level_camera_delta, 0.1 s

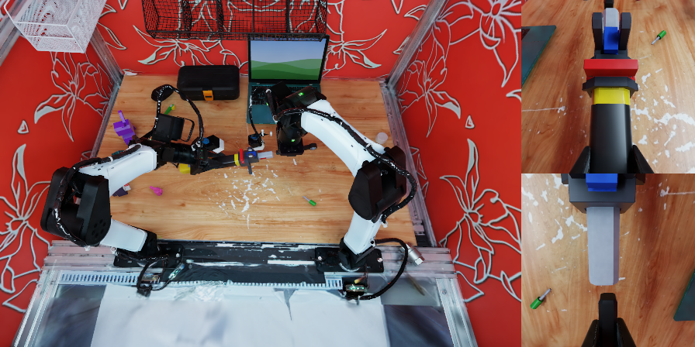R 82 715 448, -5 99 12, -8 -12 99, 13. L -120 752 433, 83 54 13, 9 11 -99, 33. Camera 869, 1 89 46, 100 -1 0

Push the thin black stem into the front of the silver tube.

R496503498500500502493 L500500500500500500488
